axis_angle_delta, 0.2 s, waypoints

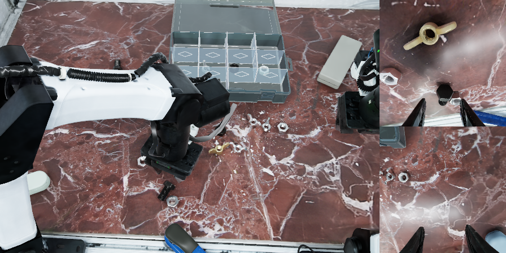R 247 -303 141, 28 -1 -96, 0 -100 1, 49. L 170 49 47, -12 6 -99, -37 -93 -2, 42. Camera -124 -5 708, 53 3 -85, 5 -100 0

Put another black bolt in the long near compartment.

right position: 0.0 0.0 0.0; rotation: 0.84 -0.45 -0.30 0.7; gripper: 5.0
left position: -0.4 0.2 0.5; rotation: 0.30 0.92 0.23 1.4; gripper: 4.3
